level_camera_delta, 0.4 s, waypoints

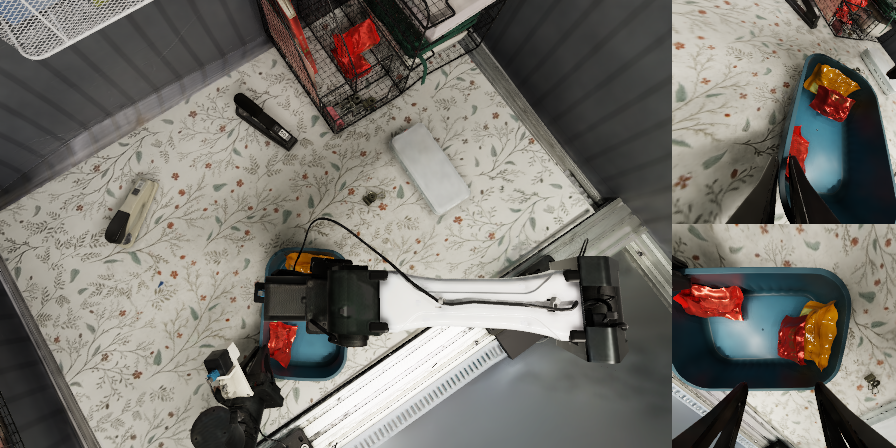R -21 652 -22, -16 99 1, 5 0 100, 65. L -140 705 -133, 7 66 75, 93 -31 19, 9. Camera 774, 0 99 16, 100 0 0

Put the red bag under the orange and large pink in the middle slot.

R487548500500501501501 L500500500500500500496
